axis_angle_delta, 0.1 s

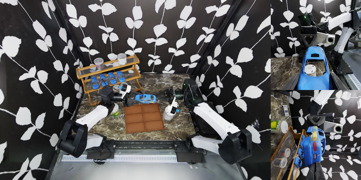R 223 -64 320, -1 100 -7, -1 7 100, 2. L 212 53 313, -8 -99 6, -100 8 -3, 50. Camera -158 75 873, 61 0 -79, 1 -100 1

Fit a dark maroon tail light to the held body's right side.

right position: -0.3 0.2 -0.1; rotation: 0.24 -0.53 0.81 1.6; gripper: 0.1
left position: -0.2 -0.2 -0.1; rotation: 0.23 0.67 -0.71 1.1; gripper: 0.7
